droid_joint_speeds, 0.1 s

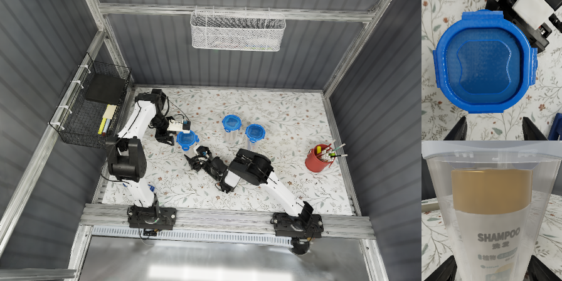R joints 60 145 60 83 12 0, 304 163 40, 66 75 -3, 75 -66 0, 70. L joints -3 100 86 -77 17 87, 310 240 155, -4 -29 -95, -100 1 4, 58. Camera -190 39 1001, 50 3 -86, 5 -100 -1

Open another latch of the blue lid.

[0.00, 0.00, 0.00, 0.00, 0.00, 0.00, 0.70, -0.01, 0.02, -0.10, 0.09, 0.00, 0.00, 0.40]
